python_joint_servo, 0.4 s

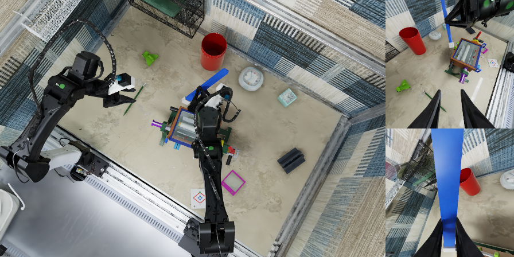R joints 35 99 78 0 -2 43, 443 6 264, 75 56 -36, 23 -73 -65, 23. L joints 2 73 76 -61 43 41, 297 202 278, 41 -66 -63, -81 -58 9, 35. Camera 163 -126 1189, 16 9 -98, 53 -85 0
right.servo_j([0.605, 1.733, 1.370, 0.005, -0.030, 0.743])
right.gripper.move(0.023)
left.servo_j([0.036, 1.276, 1.325, -1.059, 0.743, 0.722])
left.gripper.move(0.035)

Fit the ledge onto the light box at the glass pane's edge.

right.servo_j([0.767, 1.732, 1.271, 0.303, 0.146, 0.998])
right.gripper.move(0.000)
left.gripper.move(0.036)
